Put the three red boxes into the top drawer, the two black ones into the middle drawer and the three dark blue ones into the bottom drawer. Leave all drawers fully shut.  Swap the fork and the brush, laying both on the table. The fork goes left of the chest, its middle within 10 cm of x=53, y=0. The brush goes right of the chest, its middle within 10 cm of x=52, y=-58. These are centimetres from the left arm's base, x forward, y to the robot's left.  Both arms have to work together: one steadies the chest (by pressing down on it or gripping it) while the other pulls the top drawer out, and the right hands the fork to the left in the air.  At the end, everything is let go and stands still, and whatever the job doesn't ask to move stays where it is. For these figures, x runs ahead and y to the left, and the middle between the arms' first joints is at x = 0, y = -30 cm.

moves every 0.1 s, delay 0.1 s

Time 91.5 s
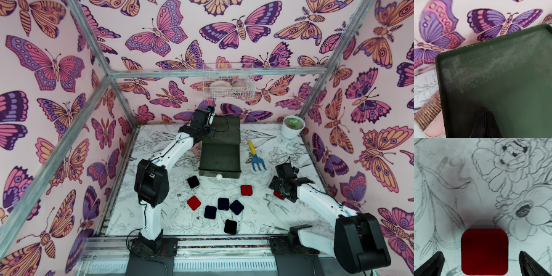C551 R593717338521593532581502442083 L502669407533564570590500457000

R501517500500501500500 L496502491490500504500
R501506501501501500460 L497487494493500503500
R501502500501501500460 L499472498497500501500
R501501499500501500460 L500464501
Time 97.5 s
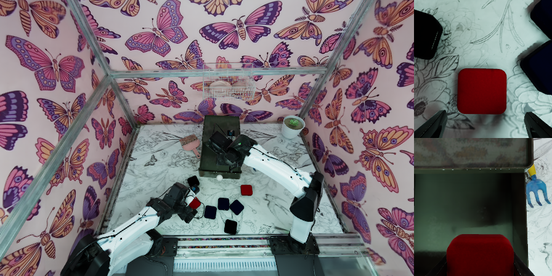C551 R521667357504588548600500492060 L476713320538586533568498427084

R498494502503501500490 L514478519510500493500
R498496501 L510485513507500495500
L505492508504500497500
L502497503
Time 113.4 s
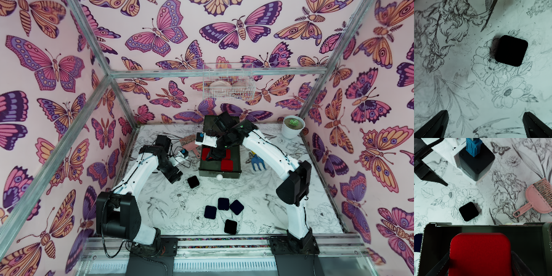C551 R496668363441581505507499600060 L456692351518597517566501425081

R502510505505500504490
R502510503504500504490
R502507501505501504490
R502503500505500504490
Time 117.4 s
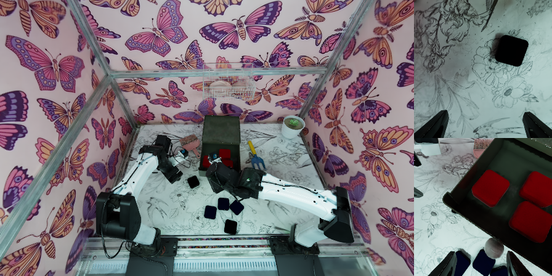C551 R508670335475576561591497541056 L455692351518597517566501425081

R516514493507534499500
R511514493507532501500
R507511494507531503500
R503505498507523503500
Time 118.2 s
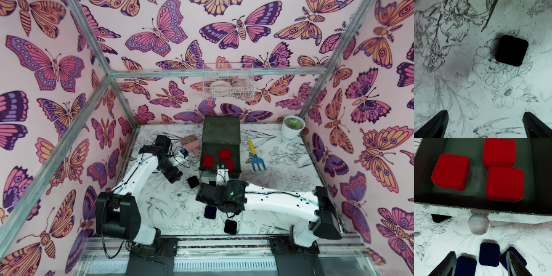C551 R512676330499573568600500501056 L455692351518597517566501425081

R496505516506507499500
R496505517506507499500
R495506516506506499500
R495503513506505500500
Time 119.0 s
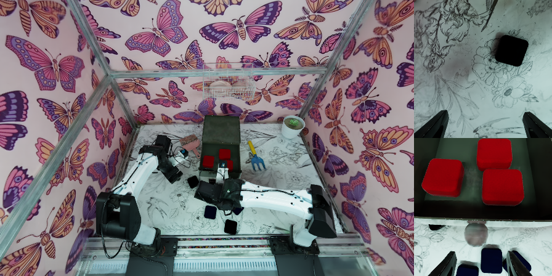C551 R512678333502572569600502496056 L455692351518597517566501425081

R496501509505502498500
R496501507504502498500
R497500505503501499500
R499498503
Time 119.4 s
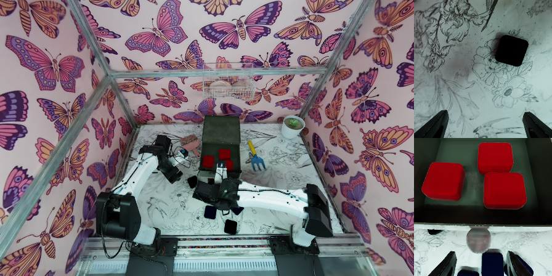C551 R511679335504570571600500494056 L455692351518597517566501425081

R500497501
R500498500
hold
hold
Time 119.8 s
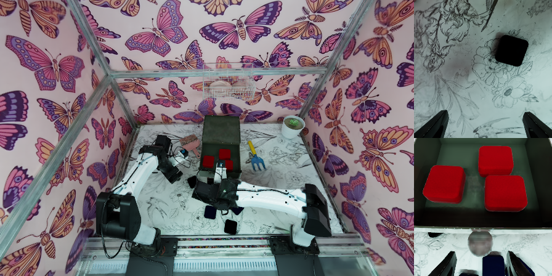C551 R511679336504569572600500494056 L455692351518597517566501425081

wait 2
R494502505500498502500
R489504512500497504500
R488502525503497504500
R490502535505497503500
R494502541509498502500
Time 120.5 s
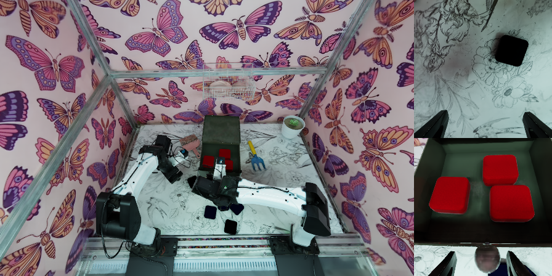C551 R509677342501567575600506494056 L455692351518597517566501425081

R495503544512498500500
R496504539513498499500
R496502541515498498500
R497501543517499498500
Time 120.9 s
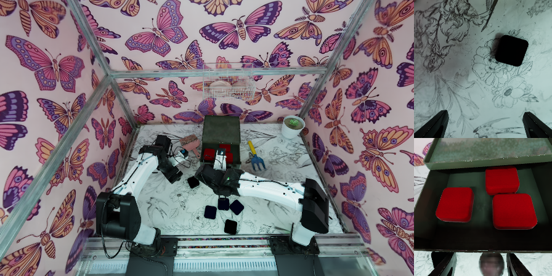C551 R509676355500558581599509494056 L455692351518597517566501425081

R497501539515499498500
R499500541516500498500
R499498543517500498500
R499499538515499498500
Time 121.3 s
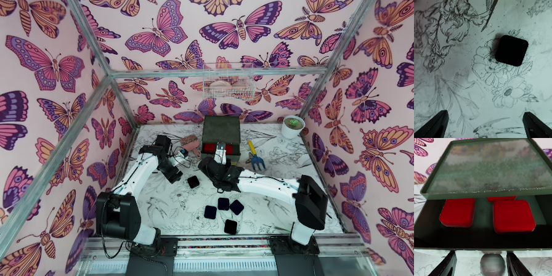C551 R510675368501545589599508494056 L455692351518597517566501425081

R501504535512499496500
R502507532508498494500
R505510527504499493500
R508513522501500493500
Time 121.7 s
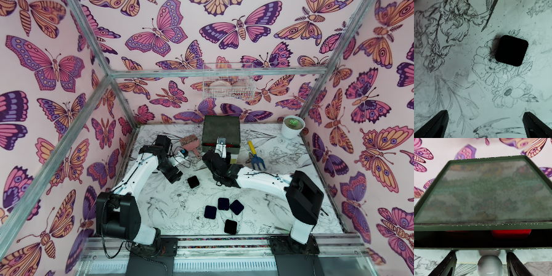C551 R512676378504537593600505493056 L455692351518597517566501425081

R505511512500500495500
R500509506
R497507503
R497507503
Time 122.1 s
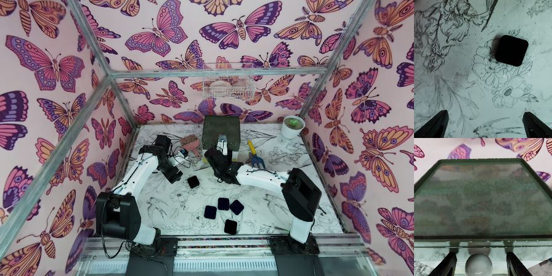C551 R515677381507537593600501492056 L455692351518597517566501425081

R497507503
R497507503
R499507503499499500500 L498499503501499500500
R501508502 L497499506503499500500
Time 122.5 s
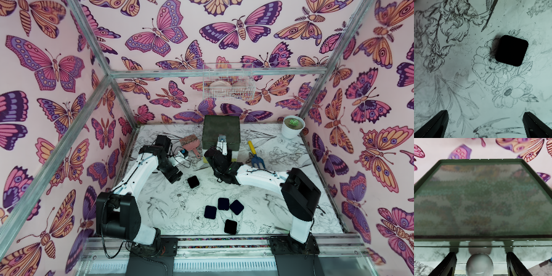C551 R514677381507536593600500492056 L455692351518597517566501425081

R504509487497500498500 L511505507503503500500
R506512472496500497500 L525511508504508500500
R506511471496500497500 L525511507503507500500
R508505468496501498500 L531516508502509500500
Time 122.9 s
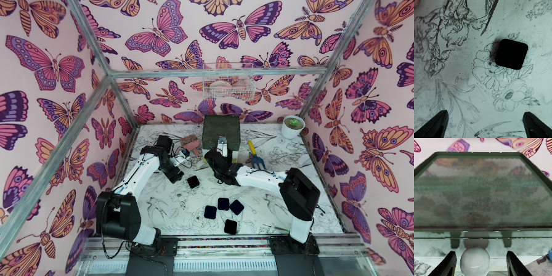C551 R516683378509539592600495492056 L460693352519596519561503421081

R509495468496502501500 L532521510501509500500
R512492468496503502500 L536525509501510500500
R512493472497503502500 L530522507501508500500
R514496476496503502494 L522520505500506500500
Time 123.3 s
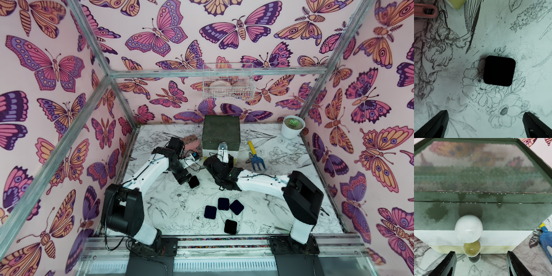C551 R517683372510542590600496491056 L470699353521596517552503415081

R516499479496503502494 L516519503500504500500
R516498481496503502500 L514520501499504501500
R514496482497503503500 L513520499498504501500
R511495484498502503500 L512517500498503501500
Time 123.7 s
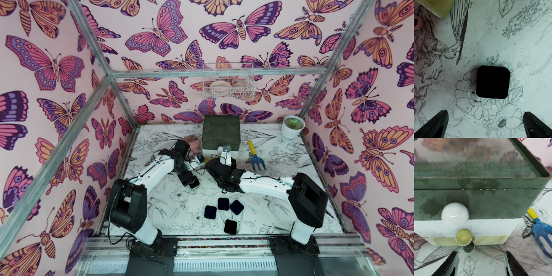C551 R521684368512545588599497488051 L473703353522596515549503413081

R509495485498502503500 L510515500499503501500
R508496485498501502500 L509514499
R508495485498501502500 L508514499499502501500
R508495485498500502500 L508515499498502501500
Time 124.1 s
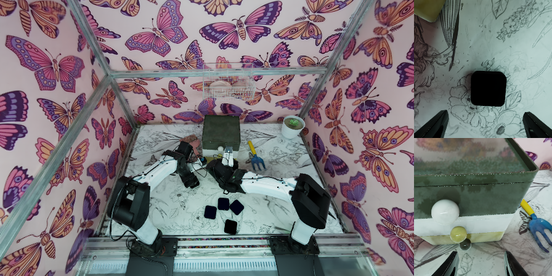C551 R523684367514546588599498485051 L476705352522597514546503411081

R507495486498500502500 L507514500
R505495487 L506512500
R503495488 L504509500
R503495489 L503508500
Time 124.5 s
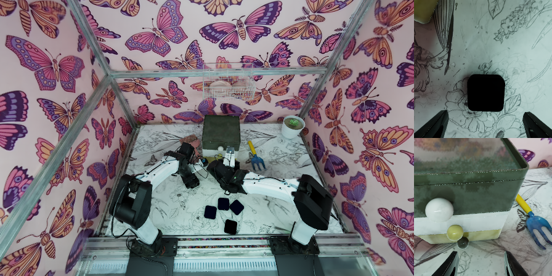C551 R524684366514547587599499484051 L477707352522597514545502411081

R502495489 L503508500
R502495489 L503507499
R501495491 L503506499
R501498494 L501504500
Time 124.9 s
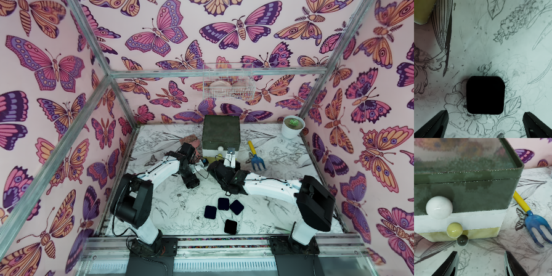C551 R525683364513547587599500485051 L477708352522597513545502411081

R501502498
R500503499
R499502500
hold
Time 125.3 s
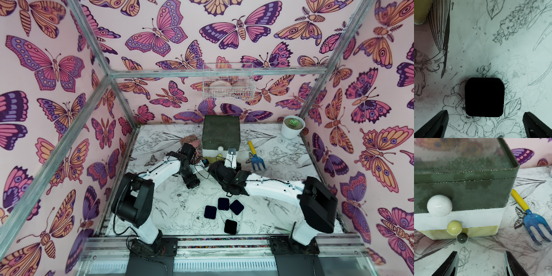C551 R525683363513548587599500485051 L477709352521597513545502411081

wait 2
L503507507503501499500
L506515514506502497500
L505526512505502498500
L503532508503502498500
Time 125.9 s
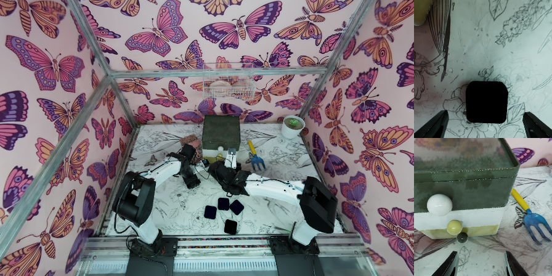C551 R525683363513548587599500485051 L478714353522597514545503411081

L501526503501502499500
L500518500500502499500
L501506501501502499460
L501501501501502499460
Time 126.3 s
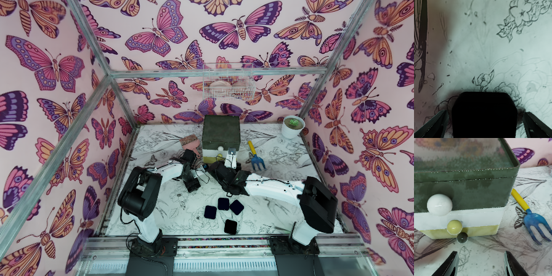C551 R525683363513548587599500485051 L478722352521597512545501411063

L501499501501502499460
L500499500500502499460
L499500496498501500460
L497502491496501501460
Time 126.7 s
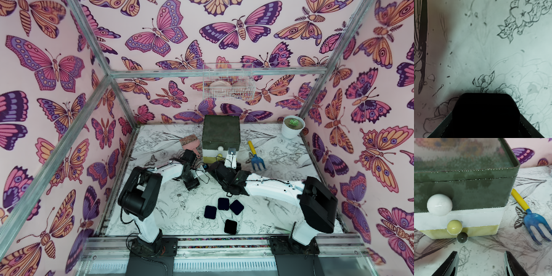C551 R525683363513548587599500485051 L478722352521597513545502410057

R498499501500500501500 L497487488495502502490
R498498502501500502500 L497472486495504502490
R497498502 L497464487495504502490
R488507504501499502500 L491456492498510500490
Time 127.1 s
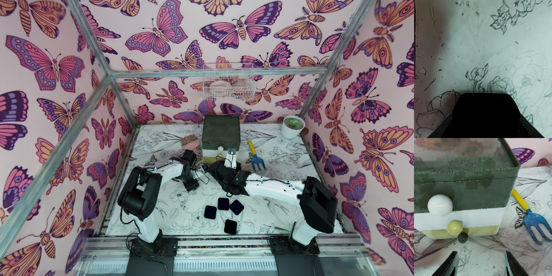C551 R525683364513548587599501485051 L476719348519598506544497410057

R479517505501497502500 L485453495500516499490
R472523505501495502500 L478459499502520498490
R471522503502495503500 L475466502503520498490
R474515502502495504500 L479472503503519497490
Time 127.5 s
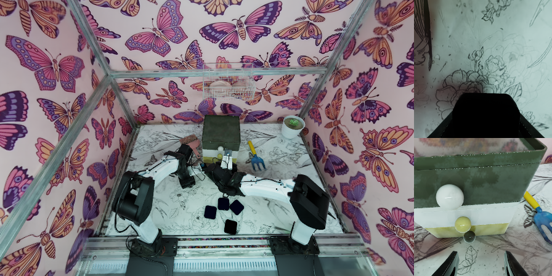C551 R518689365509548587599502488051 L470710349519598505532498405057

R481508501502496503500 L488477503503516496490
R488508504 L496480503504511496490
R493509507500498499500 L501482504504507495490
R496512508 L503483504504504495490
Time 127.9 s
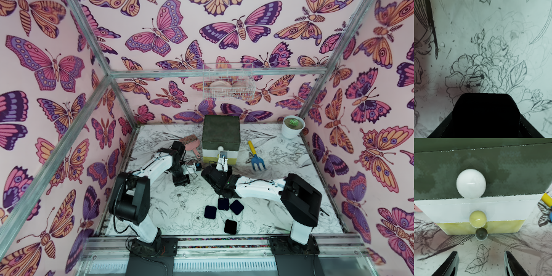C551 R514692365506546589599505491051 L466708350519598503522498402057

R498512508498499497500 L503483505504502495490
R499509508499499497500 L503483506505501496490
R499507509 L503483507505501496490
R501507510499500498500 L503483508505501496490
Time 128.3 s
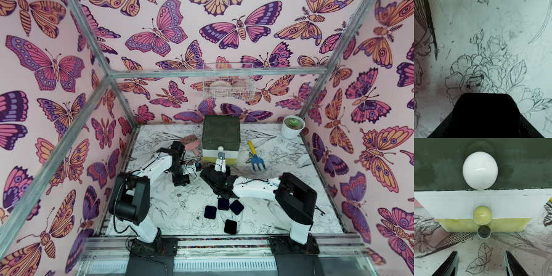C551 R512695366505547588600502493051 L466708350520598503521498402057

R501507510 L503483508505501496490
R501505508 L503483508505501496490
R501503506 L503483508505501496490
R502502505 L503483508505501496490
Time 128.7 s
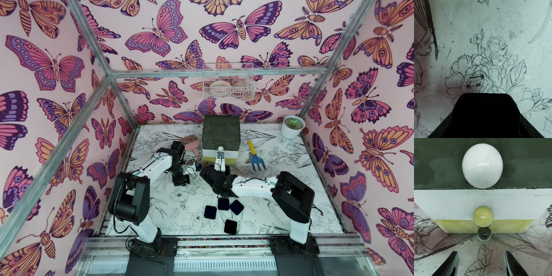C551 R512697367505548588600501493051 L466708350520598503521499402057

R502501505 L503485506505500496490
R502501504 L503490503503500497490
R501501502 L502496500
hold
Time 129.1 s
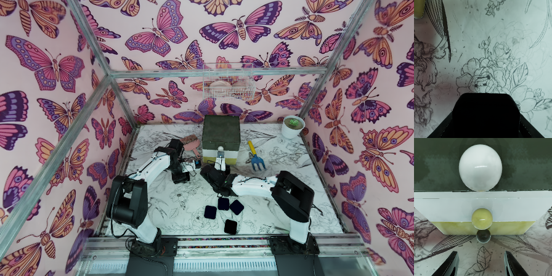C551 R513697368506548588600501493051 L467703352523597508521503402057

hold
hold
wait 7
R497499508501499500500
R494498517501498501500
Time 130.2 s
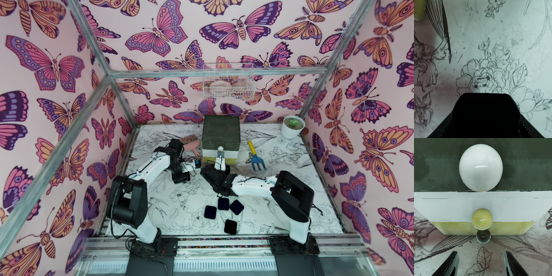C551 R513697368506548588600501493051 L467703352524597508521503402057

R497498528
R501498534501499500500
R503498528500500500500
R503500520
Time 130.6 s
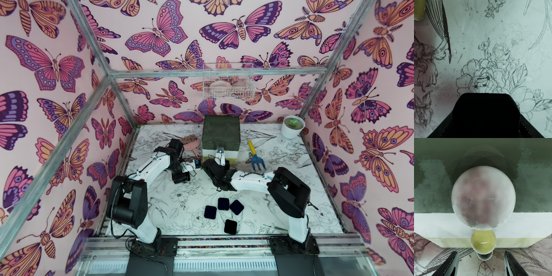C551 R514697378507548588600501492051 L467703352524597508521503402057

R500500509499499499460
R499500503500499499460
R498499501500499500467
R498499501500499500471
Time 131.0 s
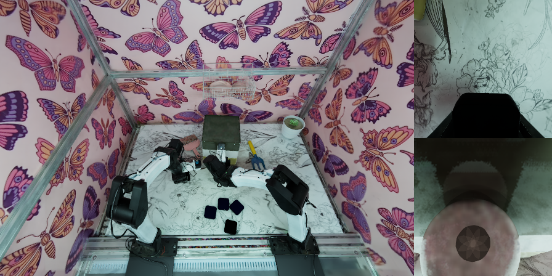C551 R514697380507548588600501492029 L467704352524597508521503402057

R500500501500499499471
R501500501499500499471
R506504488497500497490
R510508476495501494490
R511510461491501494490
R514511449487501493490
R515513444485501493490
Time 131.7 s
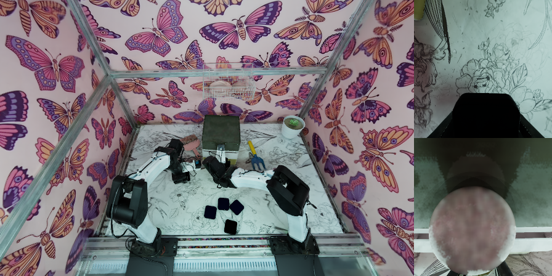C551 R514697375507550586600500492029 L467704352524597508521503402057

R513509443485501494490
R511504442485501496490
R511502448487501496490
R511502448486501497490
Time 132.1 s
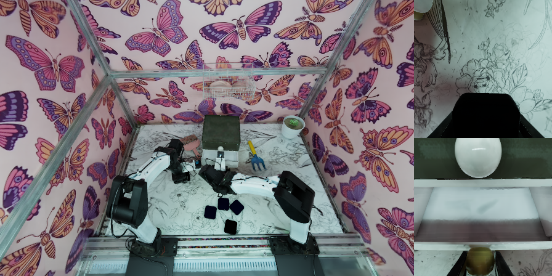C551 R513698361507558581600499492029 L467704352524597508521503402057

R511501447486502498490
R512500451487502498490
R508499451489501500490
R505497454490501501490
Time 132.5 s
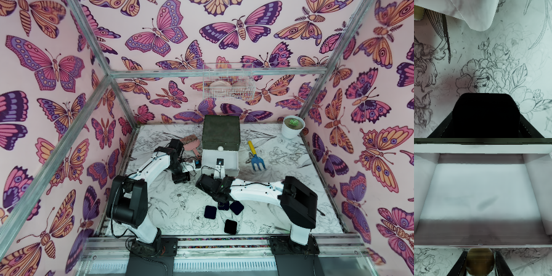C551 R512698349507565576600498492029 L467704352524597508521503402057

R504497461493501502490 L498501495497500501490
R504497468496500502490 L497502491495500501490
R503497478497500502490 L499488485493502502490
R503496484498500502490 L503473482492503502490
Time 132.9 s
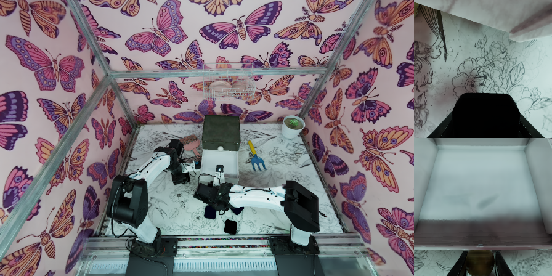C551 R511698341507567574600498492029 L466704350523597504521499402057

R503496488 L504473485494503502490
R503496489498500502521 L509470492496503501490
R503496490498500502521 L515469496497505501490
R503496490498500502519 L519463502499506501490
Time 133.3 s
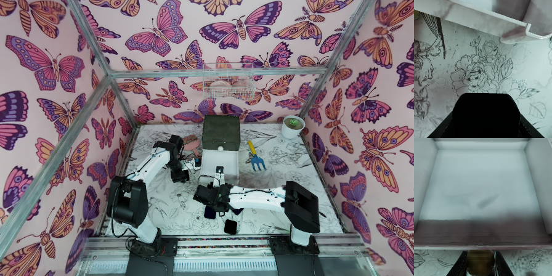C551 R511698340506568573600499493048 L468694349522598500519496402057

R506497494 L528470507500507500490
R508498497498500499500 L533481506499508500490
R509500501 L538489506499509500490
R508502502498501497500 L530494504499507500490
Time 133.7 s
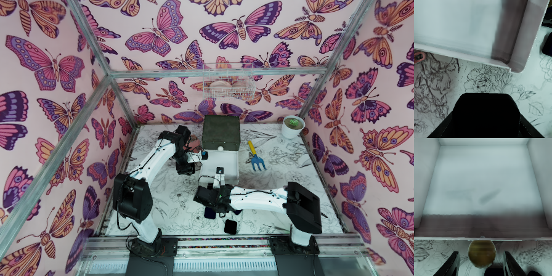C551 R510698339504569572600501493049 L478686355523597501510499401057

R510493495499501497500 L531494505501507500490
R511483489500502496500 L534493507502507499490
R511475485501502497500 L540492511502508499490
R513480475498503499500 L540497509502508499490
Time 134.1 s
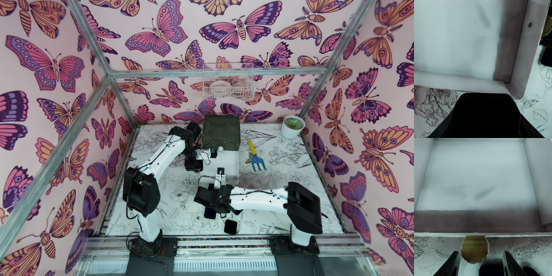C551 R512697336507571570600498492049 L489684358524597501502501400057

R519490467496505500500 L536503506501507500490
R524502462493507499500 L534506503500507500490
R523507469493506498500 L526505502500505500490
R525512467491507498531 L517502500500503500490
